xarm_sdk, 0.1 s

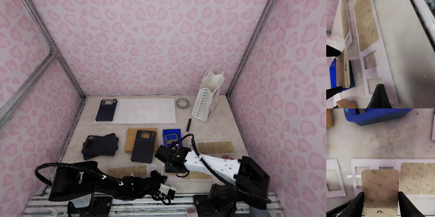R 158 -112 74, 24 2 -97, -1 -100 -2, 51. L 115 -64 28, 45 -63 -63, -67 23 -71, 0. Camera -118 -55 890, 64 0 -77, -1 -100 0
right.set_servo_cartesian([157.7, -112.1, 74.3, -178.7, -14.0, -1.0])
right.set_gripper_position(461)
left.set_servo_cartesian([115.4, -64.3, 28.1, -131.6, -18.7, -128.7])
left.set_gripper_position(0)

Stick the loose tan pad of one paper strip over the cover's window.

right.set_servo_cartesian([164.7, -104.6, 75.9, -179.8, -12.3, 5.6])
right.set_gripper_position(408)
left.set_servo_cartesian([112.0, -57.5, 32.4, -133.0, -17.7, -128.4])
